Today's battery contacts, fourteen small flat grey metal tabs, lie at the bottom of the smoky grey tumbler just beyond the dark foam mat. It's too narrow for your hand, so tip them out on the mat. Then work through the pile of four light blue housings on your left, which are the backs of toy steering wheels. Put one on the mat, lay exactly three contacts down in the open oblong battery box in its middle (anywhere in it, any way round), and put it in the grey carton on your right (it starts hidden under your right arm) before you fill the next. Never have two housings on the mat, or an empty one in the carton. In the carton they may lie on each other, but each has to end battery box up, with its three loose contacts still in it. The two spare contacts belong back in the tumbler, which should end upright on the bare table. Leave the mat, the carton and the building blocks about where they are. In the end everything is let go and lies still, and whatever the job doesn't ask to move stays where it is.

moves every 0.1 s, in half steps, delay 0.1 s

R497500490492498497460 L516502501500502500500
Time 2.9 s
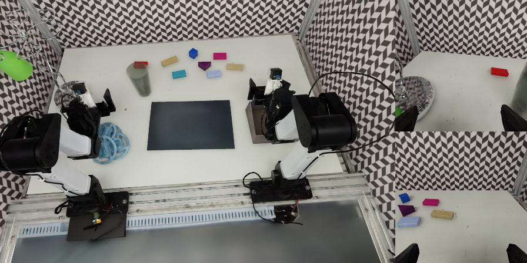C562 R561677398493514599600500507093 L406679387486516598599498515094

R494500479486494497460 L534504505500504500500
R484496449469488491460 L575512510500510502500
R476498424451480486466 L609518517502514504500
R466516399431474482475 L625514520504514504500
R463542387411470479492 L620500526510510503500
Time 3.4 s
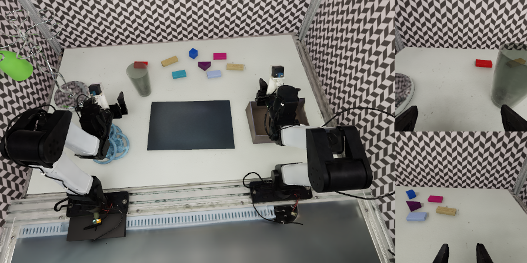C562 R560670391490522597599497511024 L421684388495520598600500505094

R458568374396468475500 L596484526514504501500
R458576358388466475500 L578484525512500499500
R460566348392466475500 L547486516510496499500
R466552349402468476500 L529488512508496499500
R477546364417474479500 L509490509506494499500
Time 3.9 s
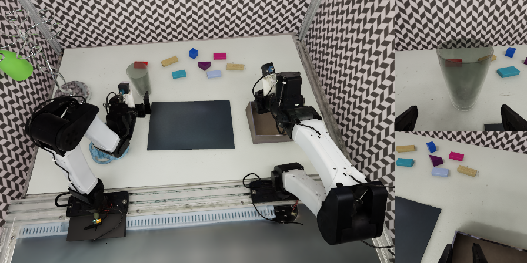C562 R552670374480565573595495531020 L441686391503518598600503496094

R484540382429478482500 L503488508506496497500
R493528411447486486500 L501488508506496497500
R495514433463490491500 L503490506506498497500
R499504458478494494500 L503490506504498496500
R500500474488496497500 L503490506504498496500
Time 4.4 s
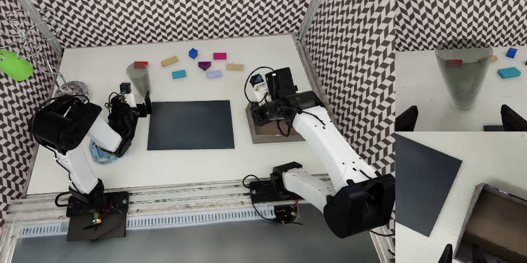C562 R549675358480588543591500542020 L441686391501517598600503498094

R499496486494496500500 L504488504
R497492492 L502492502
R496490496
R496490496
R496492498
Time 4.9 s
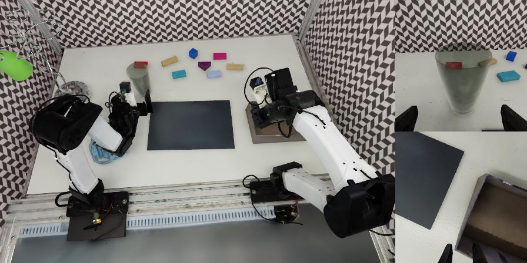C562 R550675356481590540591500543020 L441685392501516599600502499094

R496496498
R496498498
hold
hold
hold
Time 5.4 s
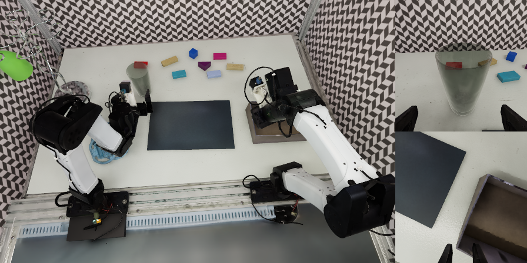C562 R549675356480590539590501544020 L441685392501516599600502499094

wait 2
L503502510
L504506520
L508516545500502500500
L507530561
L506534571
L500528570
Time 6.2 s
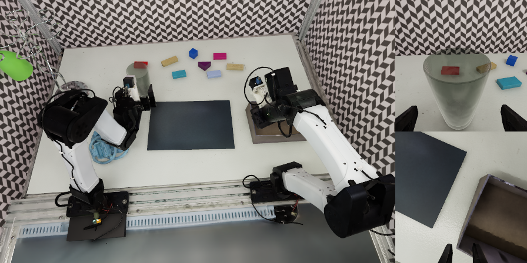C562 R549675356480590539590501544020 L444685400501514599600501499094

L499524560496504504500
L498528548494504505500
L497532532492504505500
L496536520489504507500
L495534508489504507500
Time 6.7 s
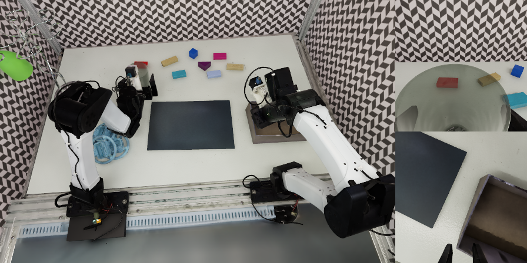C562 R549675356480590539590501544020 L444685411501510599600499499094

L494530503490504505500
L494528501492502505500
L494528501492502505500
L494526500492502505500
L494526500492502505500
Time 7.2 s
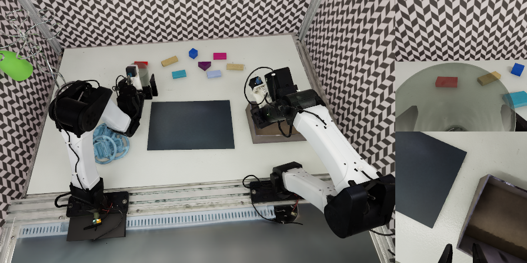C562 R549675356480590539590501544020 L444686412502512599600499498094

L496522500494500505500
L498516500494500503500
L500510500
hold
hold
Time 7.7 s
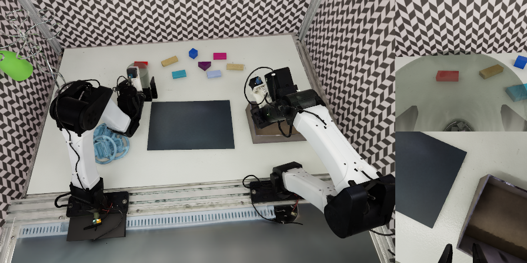C562 R549675356480590539590501544020 L444690411502516599600502497094

L500496500
L500496500
hold
L500496500
hold
L500496500
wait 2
L500496500502500500491
L500496500502500500491
L500496500502500500482
L500496500502500500482
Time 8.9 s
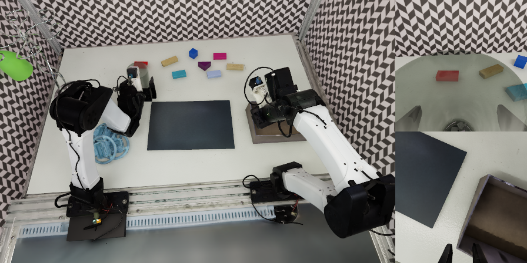C562 R549675356480590539590501544020 L444690412502516599600502497082

L500496500502500500482
L500496500502500500482
L500496500502500500491
L500496500502500500491
L502488498502500500491
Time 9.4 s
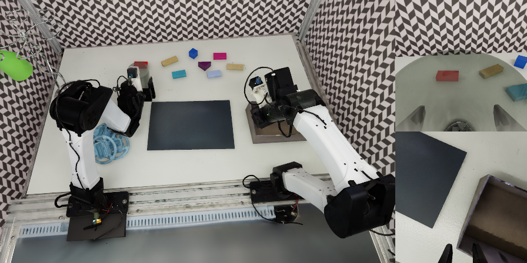C562 R549675356480590539590501544020 L444690412502516599600502497077

L504480496
L519462488499504510490
L532444477498508522490
L555442464496514544490
L568454455495518564490
L568486451489520579490
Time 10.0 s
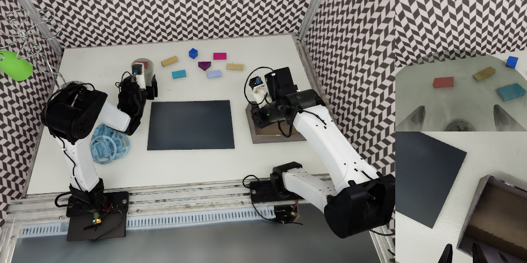C562 R549675356480590540590501544020 L452681408507516598598517490077

L562510451485520587490
L554516452484518591490
L552514456488518591490
L551508460491520590490
L551504466493520588490
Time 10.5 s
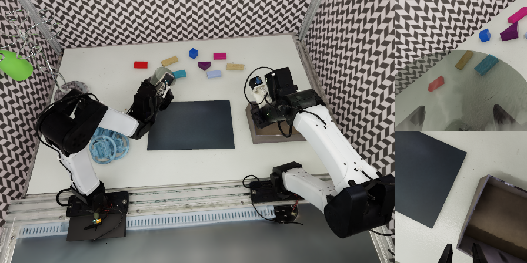C562 R549675356480590540590501544020 L464685399511530595576559472077

L547502468495520588490
L547504468495520586490
L543508469495518584490
L539512471495516580490
L528516476494512572490
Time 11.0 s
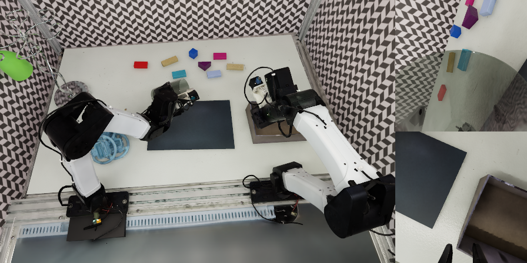C562 R549675356480590540590501544020 L476688392510539592531586460077

L520526480493510564490
L507526485494506550490
L501520488495502538490
L497512494498498524490
L498504498499496512490
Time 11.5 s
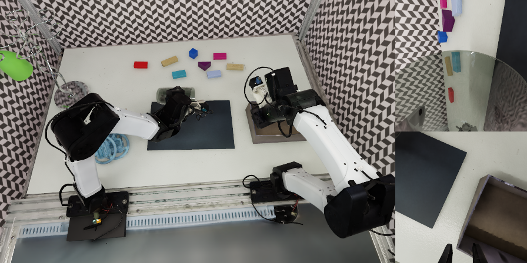C562 R549675356480590540590501544020 L481691389505544590499590456077

L498500500501496506490
hold
hold
L482490497502504520490
L463482491501514538490
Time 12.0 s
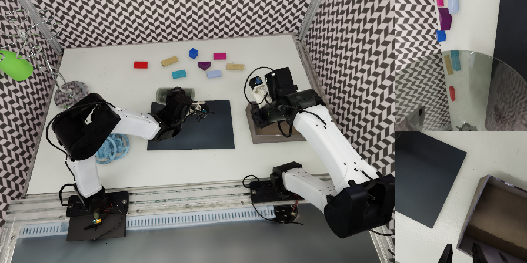C562 R549675356480590540590501544020 L480691389503544590495590456077

L445480461502518544490
L430476428501518542490
L456478406502510522490
L488482399504502504490
L544492409503496492490
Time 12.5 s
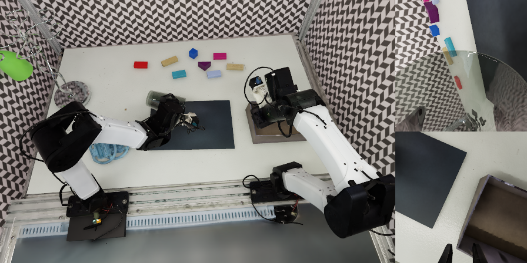C562 R549675356480590540590501544020 L473689378502545589471586458077

L567504423499488484490
L583502473499484484490
L595502514501482486490
L573502560500486496490
L551502585501490506490
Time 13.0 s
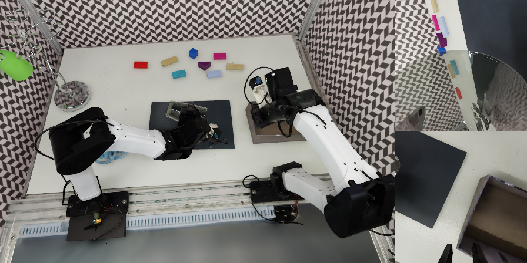C562 R549675356480590540590501544020 L496688370506544590478588458077

L502498598501498518490
L467496606500506528490
L425496580497512532490
L409492557499518532490
L402490502500520526490
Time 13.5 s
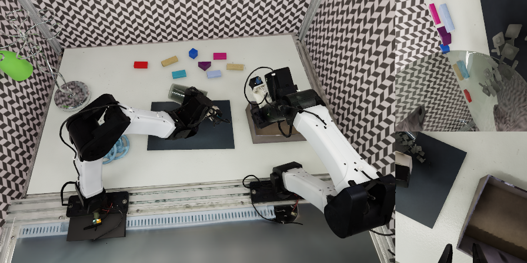C562 R549675356480590540590501544020 L490689388498544590467584457077

L401478464502520518490
L434464430506514502490
L465462411509508491490
L516474407507502483490
L546486405504494478490
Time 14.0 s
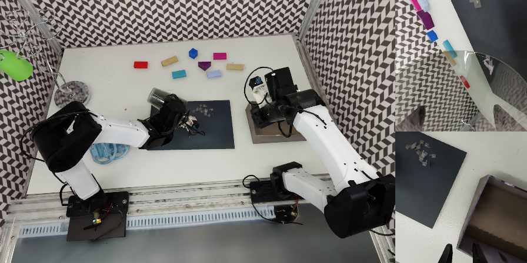C562 R549675356480590540590501544020 L474688378500546589454579460077

L575494438502488476490
L589498469500482478490
L590498524501482486490
L582504553500486494490
L541504582499492508490
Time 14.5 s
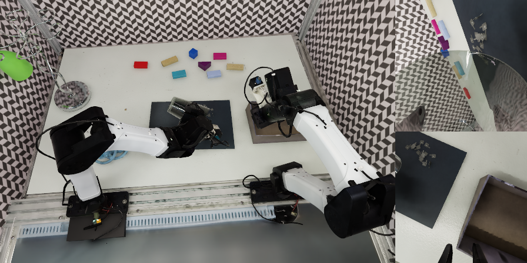C562 R549675356480590540590501544020 L495686370506544590464585461077

L510500601501498518490
L458498599500504528490
L431496587499512534490
L410496543497518532490
L397494506498520530490
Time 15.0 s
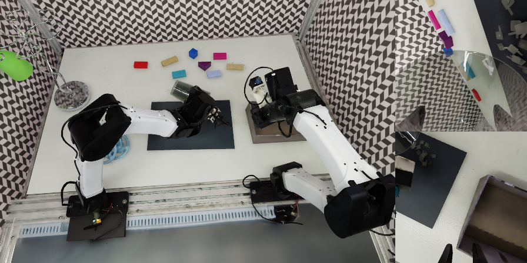C562 R549675356480590540590501544020 L492687388498544590454579460077

L405480458501518518490
L425464434506514504490
L471464411509508491490
L506474400507502483490
L553486412506496476490
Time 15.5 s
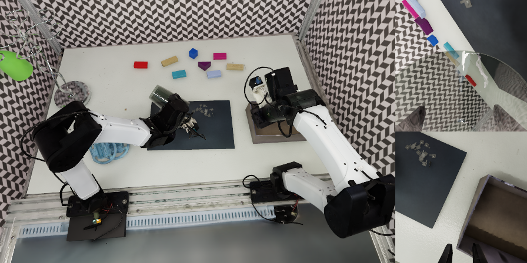C562 R549675356480590540590501544020 L475687378499546589441572463077

L572494430502488474490
L584498477500484480490
L597500516501482484490
L575502558500486496490
L551504583500492506490
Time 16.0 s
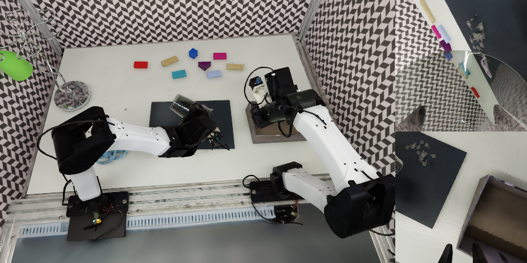C562 R549675356480590540590501544020 L497685370506544590451579465077

L502502595498500520490
L467500604500506528490
L427500576497512534490
L411498553499518534490
L402498500500520530490
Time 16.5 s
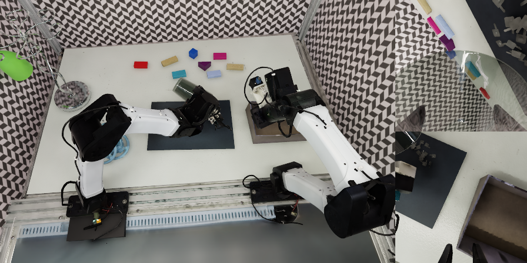C562 R549675356480590540590501544020 L492687389497544590439571463077

L399482462500520522490
L432464430506514504490
L463460411509508491490
L516472407507502483490
L546484405504496480490
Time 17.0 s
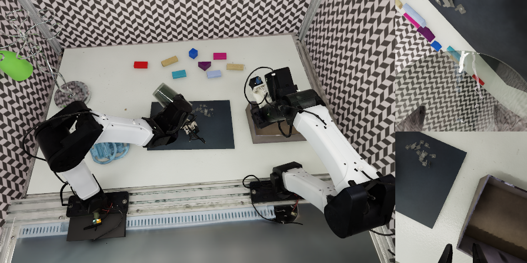C562 R549675356480590540590501544020 L478686378500545589429563468077

L581490439503492486490
L599490470502490496490
L594492510503494510490
L572500524500498524490
L536506523499502534490
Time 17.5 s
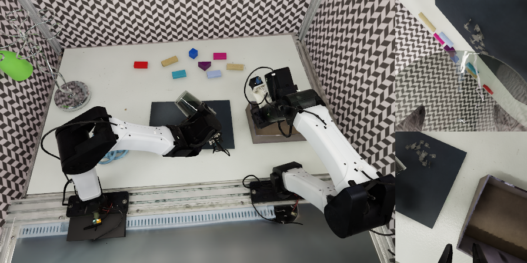C562 R549675356480590540590501544020 L501683369505543590431567472077

L520506520501506538490
L499506510500504530490
L490506505500502522490
L486504503499500514490
L488502503499498510490
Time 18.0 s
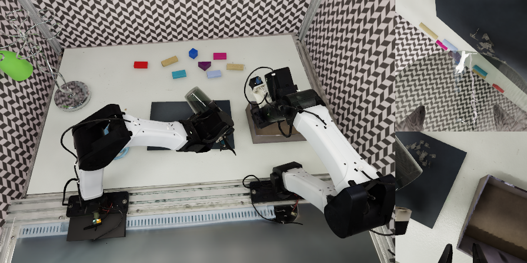C562 R549675356480590540590501544020 L505683371503544590422557475077

L488502503500496506490
L490502503502496504490
L492500503
L494500503
L496502502
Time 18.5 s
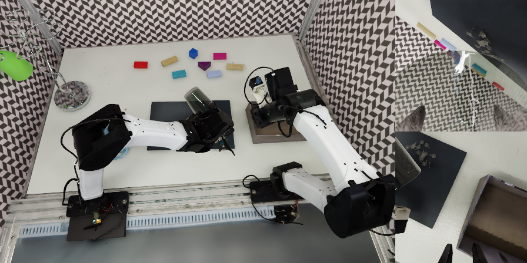C562 R549675356480590540590501544020 L505683371502544590421555475077

hold
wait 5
L490500501499498492490
L480500502499496484490
L453498506501490460490
L433490508501484438490
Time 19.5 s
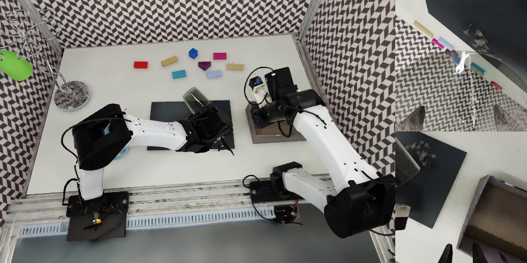C562 R549675356480590540590501544020 L502685372500544590421556473077

L425470512505480416490
L432450516508478398490
R490504503496502498500 L439448515511478391490
R479508506492504495500 L441454513511480389490
R449518514483510493500 L441462513511482389490
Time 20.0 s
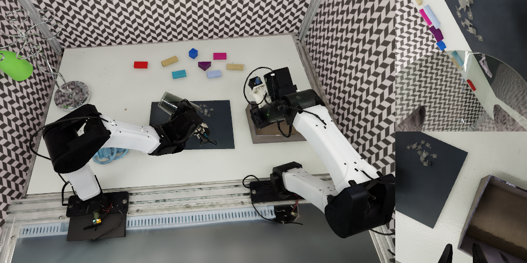C562 R548675356479590539590501544020 L482687374501542591454581463077

R430522524477518490500 L441462515511482387490
R413532529469524487500 L443462515513482387490
R411534533467532485500 L445460515516482385490
R415530529469534485500 L449460514517484389490
R420530523469534485500 L451460514519486393490
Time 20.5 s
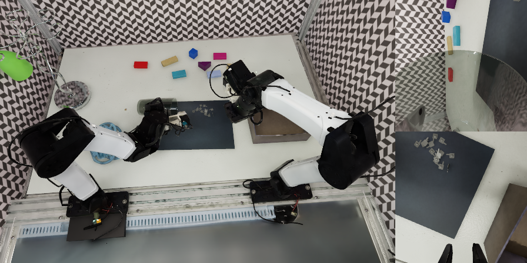C562 R527681361489597520592503539020 L461690376504537593516591463077

R441530513471530486500 L465456513518490403490
R455530504471524484500 L477454512519494413490
R478522494477518486500 L495454508518500431490
R489518489481514488500 L504462504516504447490
R503512484485510491500 L512468501513506465490
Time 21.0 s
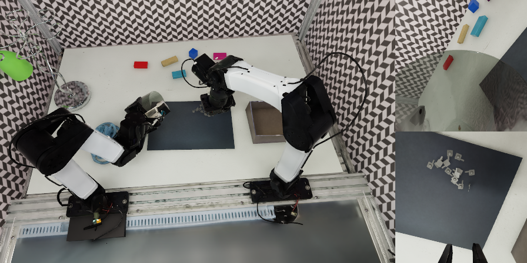C562 R515685366494599511596502527020 L452688378506530595554580472077

R509510485487506491500 L514474499510508475490
R511510483489502491500 L514480497507508483490
R511512485489500493500 L512482497507508487490
R509512485491500493500 L510484495505508488490
R509512487491500493500 L510486495505508490490
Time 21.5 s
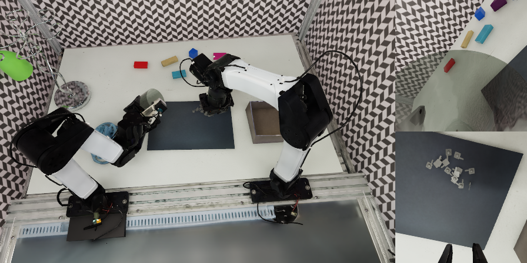C562 R515685366496600509597502524020 L452687379509526596561575474077

R507510489491500493500 L510486497505506490490
R505506490494500496500 L508484499505504492490
R502502494 L506486500504502494490
L502490500
L500492500
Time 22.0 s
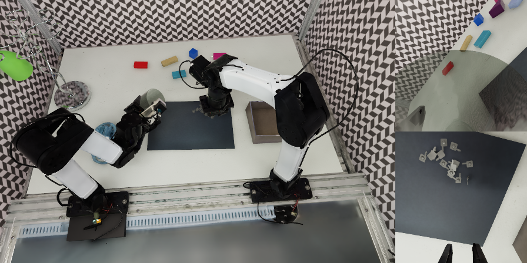C562 R516686364499600505597500524020 L453686378512525596563573473077

L500494500
hold
hold
hold
hold
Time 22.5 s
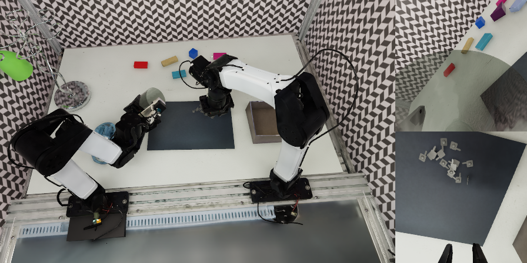C562 R516686364499600505597500524020 L453684378513523596563573474077

hold
L500504500
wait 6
R491500507500508502508
R485504515500516502508
R463516531498538502505
R444528550496556502500
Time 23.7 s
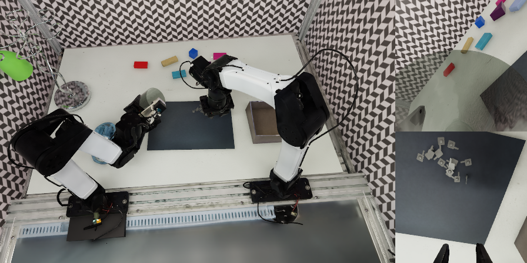C562 R515686364499600505598500519027 L453685378513524596563573474077

R429544560492572501500
R429550562490584499500
R431548558490586501500
R435546553490584499500
R453552536490572499500
